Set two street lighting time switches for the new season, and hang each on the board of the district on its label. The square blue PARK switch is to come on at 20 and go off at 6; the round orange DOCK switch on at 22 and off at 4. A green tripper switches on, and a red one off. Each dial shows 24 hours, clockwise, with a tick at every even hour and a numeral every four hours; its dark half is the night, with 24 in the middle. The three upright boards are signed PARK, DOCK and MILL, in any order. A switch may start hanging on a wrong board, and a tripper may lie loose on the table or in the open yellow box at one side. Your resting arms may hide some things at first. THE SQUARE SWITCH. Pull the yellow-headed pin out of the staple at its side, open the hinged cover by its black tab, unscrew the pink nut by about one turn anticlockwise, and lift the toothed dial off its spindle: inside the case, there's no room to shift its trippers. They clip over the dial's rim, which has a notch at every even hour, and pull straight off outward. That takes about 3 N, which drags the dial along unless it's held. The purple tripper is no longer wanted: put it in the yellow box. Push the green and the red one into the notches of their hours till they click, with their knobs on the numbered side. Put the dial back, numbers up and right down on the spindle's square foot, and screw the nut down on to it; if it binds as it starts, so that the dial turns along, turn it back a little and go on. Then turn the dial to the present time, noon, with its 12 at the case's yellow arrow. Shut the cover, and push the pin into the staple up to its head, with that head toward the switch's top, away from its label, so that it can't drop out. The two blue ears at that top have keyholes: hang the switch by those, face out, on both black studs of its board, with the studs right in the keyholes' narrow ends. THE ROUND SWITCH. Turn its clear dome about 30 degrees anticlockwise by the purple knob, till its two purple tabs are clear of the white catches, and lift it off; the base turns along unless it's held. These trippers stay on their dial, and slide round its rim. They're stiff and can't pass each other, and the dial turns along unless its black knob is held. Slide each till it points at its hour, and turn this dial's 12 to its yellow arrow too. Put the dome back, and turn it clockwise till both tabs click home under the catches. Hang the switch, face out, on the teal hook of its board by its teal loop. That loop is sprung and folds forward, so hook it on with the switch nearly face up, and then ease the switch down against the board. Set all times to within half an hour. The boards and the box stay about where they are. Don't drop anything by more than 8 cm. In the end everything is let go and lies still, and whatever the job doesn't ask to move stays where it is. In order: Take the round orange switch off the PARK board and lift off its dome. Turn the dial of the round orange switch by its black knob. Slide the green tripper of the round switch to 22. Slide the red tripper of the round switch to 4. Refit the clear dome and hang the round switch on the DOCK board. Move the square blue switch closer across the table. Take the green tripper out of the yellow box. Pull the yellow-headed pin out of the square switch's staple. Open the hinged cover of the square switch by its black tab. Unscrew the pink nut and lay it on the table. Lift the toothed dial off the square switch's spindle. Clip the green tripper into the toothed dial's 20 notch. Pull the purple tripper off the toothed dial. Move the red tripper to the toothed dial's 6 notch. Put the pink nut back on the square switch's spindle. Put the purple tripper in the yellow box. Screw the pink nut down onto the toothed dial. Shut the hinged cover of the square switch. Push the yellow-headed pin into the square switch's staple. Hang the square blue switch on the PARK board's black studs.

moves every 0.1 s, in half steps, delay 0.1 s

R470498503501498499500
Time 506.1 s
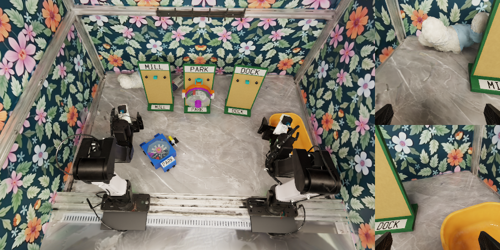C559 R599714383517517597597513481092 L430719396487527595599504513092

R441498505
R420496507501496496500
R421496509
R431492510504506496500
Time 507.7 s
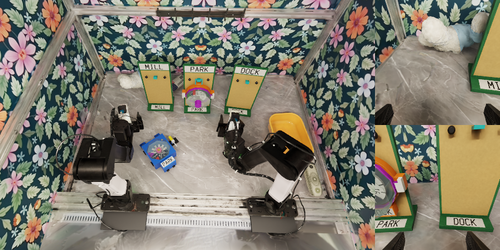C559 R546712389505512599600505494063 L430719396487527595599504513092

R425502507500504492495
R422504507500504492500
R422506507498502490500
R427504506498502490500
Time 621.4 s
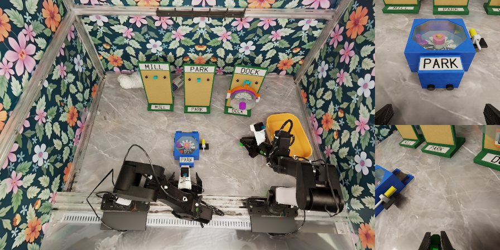C559 R561729366433543560573530561011 L498732328503541591600501497092

R427476487560442503500
R427478484558444505500
R446472485548456504500
R457476487543464504500
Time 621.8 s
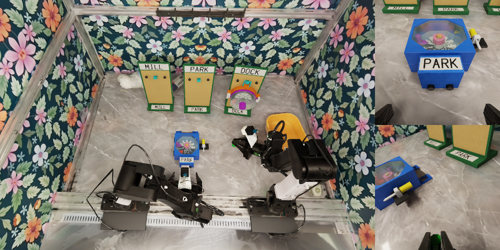C559 R552731365420533550557518580011 L498732328503541591600501497092

R467482491537470504500
R468500487528472505500
R471500484523476505500
R478494485523480505500
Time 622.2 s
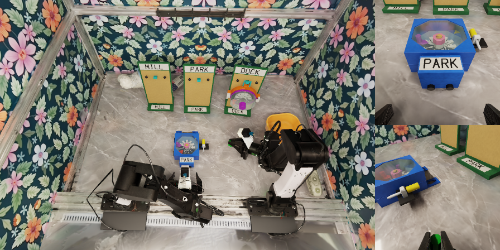C559 R548733366415528545549509587011 L498732328503541591600501497092

R482492487519484504500
R487496485514486505500
R487500485512486505500
R487504482509488505500
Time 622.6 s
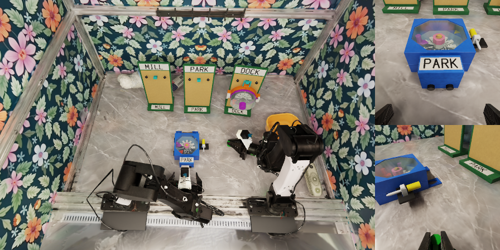C559 R547734366414525544547504588011 L498732328503541591600501497092

R488500483509488505500
R488494483507488504500
R488490483507488504500
R489488482506488505500
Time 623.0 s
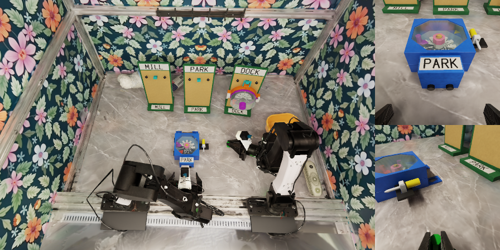C559 R547736366414525544547503588011 L498732328503541591600501497092

R488490481504488504500
R488490481504488504500
R488492481504488504500
R489492482504490504500
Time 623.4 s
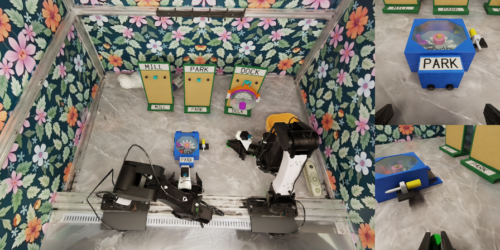C559 R547735366413524543545502589011 L498732328503541591600501497092

R494494486503494503500
R497500489
R498504493
R500504497
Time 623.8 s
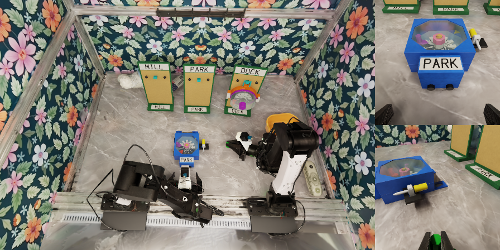C559 R546734364411521541542501591011 L498732328503541591600501497092

hold
hold
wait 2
R501508501
R501514501
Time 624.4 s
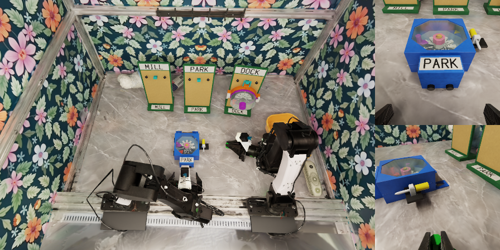C559 R546734364411522540542501591011 L498732328503541591600501497092

R501520501
R500518503
R500508506
R500506508
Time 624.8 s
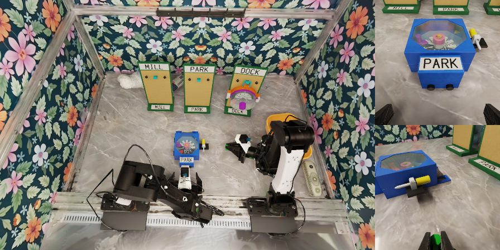C559 R546738363411523540542504591011 L498732328503541591600501497092

R500506508
R500508508
R502504510
R502502510
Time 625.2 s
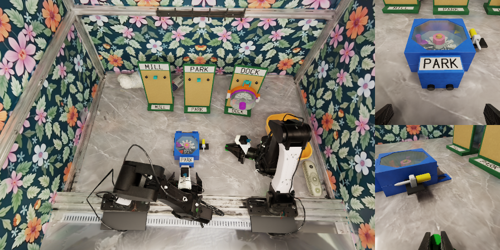C559 R546739363411522540541502591011 L498732328503541591600501497092

R500502508
R502502507
R502502507
R502502507
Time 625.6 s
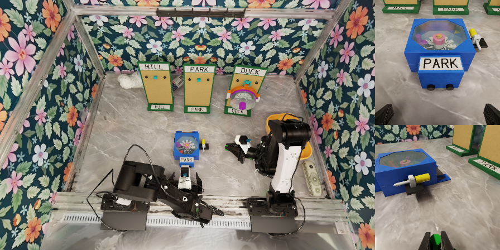C559 R546739363411522540541502591011 L498732328503541591600501497092

R502502504
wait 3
R501504501
R501506501
R501504501
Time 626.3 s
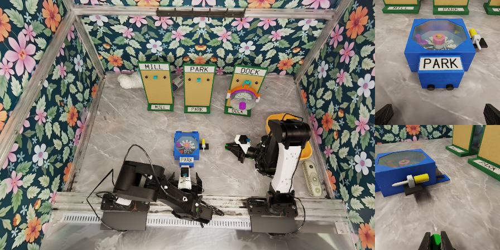C559 R546739364411521540541501591011 L498732328503541591600501497092

R501504501
R501504501
R501504501
R501504501497500500521
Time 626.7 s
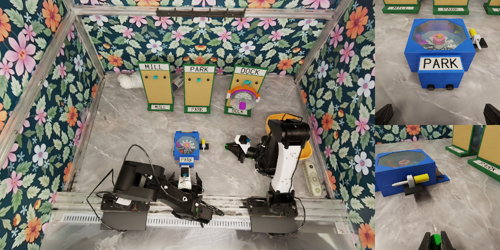C559 R546739364411521540541500591011 L498732328503541591600501497092

R501504501497500500521
R500504500497500500514
hold
hold
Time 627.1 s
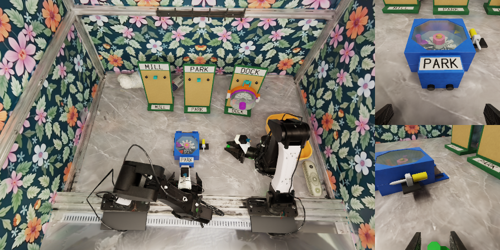C559 R546740364411522541542502591031 L498732328503541591600501497092

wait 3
R500472500
R500448497
R500424497
R500418497
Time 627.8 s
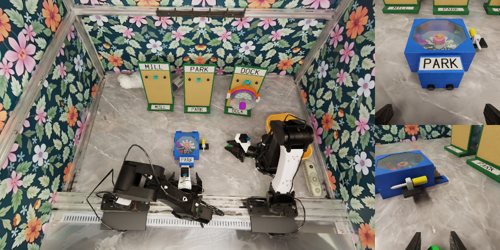C559 R546736364411522541542500591031 L498732328503541591600501497092

R491454495479506497500
R483490492459514492500
R477512495444522487500
R479520502441528484500
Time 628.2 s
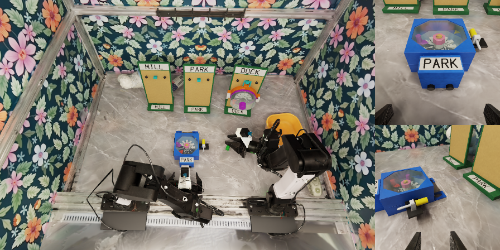C559 R544725364413524542544502590031 L498732328503541591600501497092

R485518508440532482500
R486520509440534482500
R489520509440534480500
R489516506441534481500
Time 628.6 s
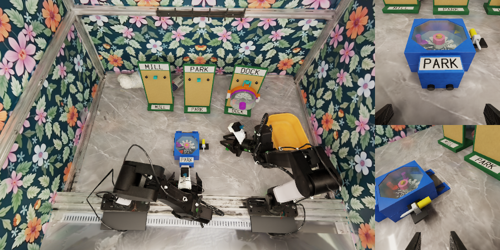C559 R539726365420542543554520582031 L498732328503541591600501497092

R490512507444536481500
R490508505445536479500
R489504503447536481500
R489500503450534481500
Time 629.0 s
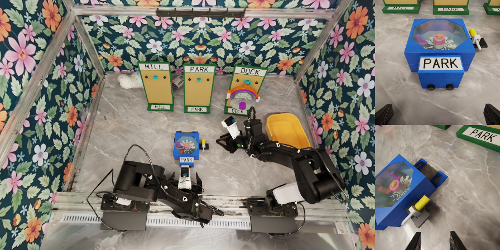C559 R535728366430560539567534566031 L498732328503541591600501497092

R490502502450534481500
R490508499447534481500
R490510496445534479500
R488508495447532481500
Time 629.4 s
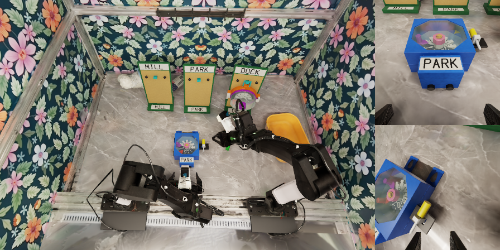C559 R532727367441574532578542547031 L498732328503541591600501497092

R488504495448532479500
R488502492448532479500
R490500490453530481500
R492500488455528483500
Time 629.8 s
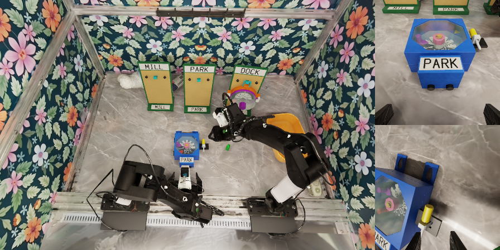C559 R528727369451585520586544525031 L498732328503541591600501497092

R497502486461524483500
R495500487463522484500
R492498488465520484500
R491494489467518486500
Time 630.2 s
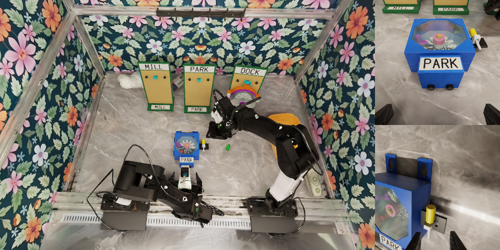C559 R526728369459591508591541507031 L498732328503541591600501497092

R497494486475514488500
R502496486486508492500
R505496486491504495500
R501494490496502496500
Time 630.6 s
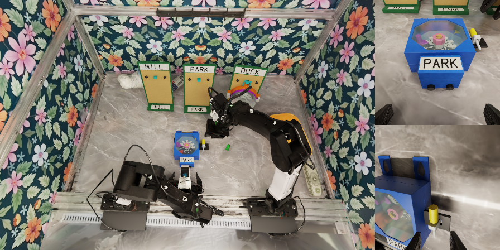C559 R525728369463593501593537497031 L498732328503541591600501497092

R500494494
R497492497
R499494499
R499494501
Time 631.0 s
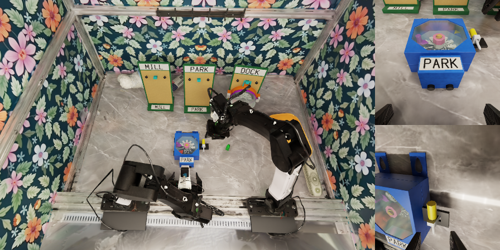C559 R525728368464593500593536496031 L498732328503541591600501497092

hold
hold
hold
hold
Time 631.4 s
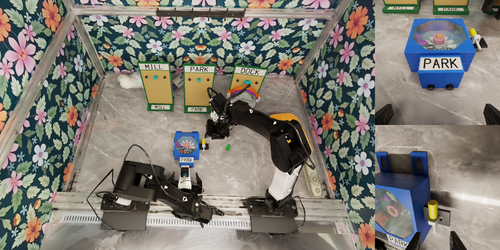C559 R525727368464593500593536496031 L498732328503541591600501497092

hold
R489516503 L504510523503500500500
R477534504500498503500 L506518544506498500500
R473548505 L508526559508498500500
R476552505501498501500 L518522557508502497500
R485544502 L523518543510506495500
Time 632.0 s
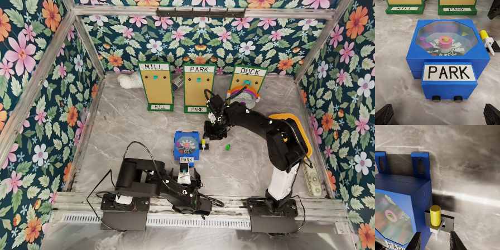C559 R522731368464593499593536497031 L496735335499541591600503500092

R489538500 L525514534508506494500
R492536500 L527508530507506493500
R494536500 L524506527505504494500
R498534496 L521504522507504495500
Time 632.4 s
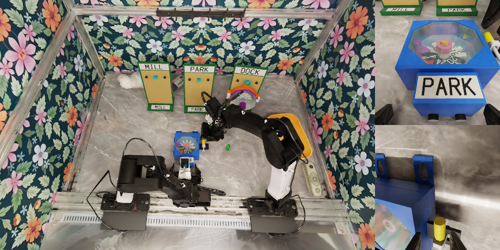C559 R519734368463593500593537498031 L497738340500539592600503499092

R501526496 L519502518505504494500
R503520494 L515504516505502494500
R504518496 L512504519504502496500
R504518493 L512504519504500496500
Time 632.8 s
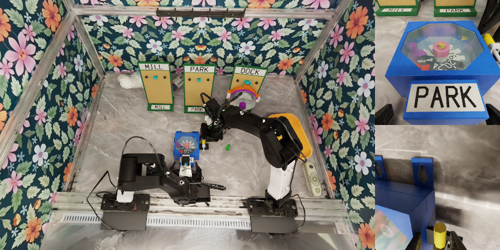C559 R519736369463593500593537498031 L498739343501539592600503498092

R505518494 L511504518
R504516493 L510504512
R503510497 L510502507
R501504499 L509502503
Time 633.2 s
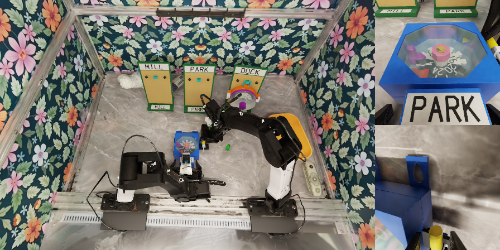C559 R519738368464593500593536497031 L499739345501538592600503498092

L509500503
R503502497 L506500503
L506500503
L504500501
